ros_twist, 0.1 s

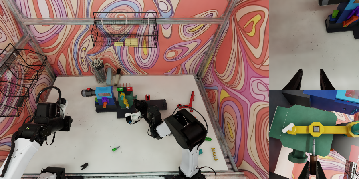R 412 -69 115, 85 51 -13, 1 22 97, 12. L 253 285 181, 61 -4 -79, -8 -100 -1, 31. Camera -129 -56 880, 64 0 -77, -1 -100 0

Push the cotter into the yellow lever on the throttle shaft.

right_twist: {linear: {x: 0.000, y: 0.004, z: 0.001}, angular: {x: 0.00, y: 0.00, z: 0.00}}
right_gripper: {position: 0.000}
left_twist: {linear: {x: 0.000, y: 0.000, z: 0.000}, angular: {x: 0.00, y: 0.00, z: 0.00}}
left_gripper: {position: 0.031}
